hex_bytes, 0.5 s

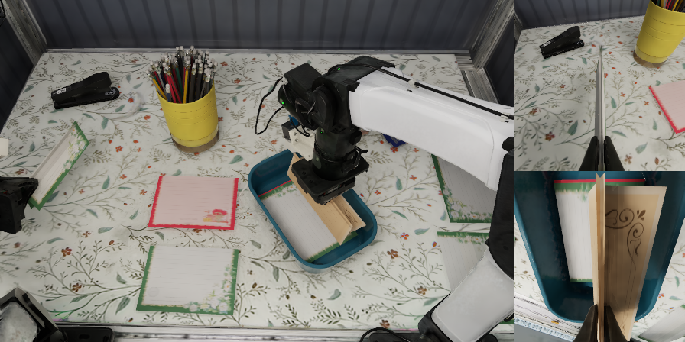R 104 582 356, 1 100 -1, 86 0 50, 5. L -392 561 372, 24 50 83, 96 -1 -28, 4. Camera 704, -1 82 58, 100 2 0

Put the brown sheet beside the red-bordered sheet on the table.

9416D469C7F180E633FEB800800800800800800FFF
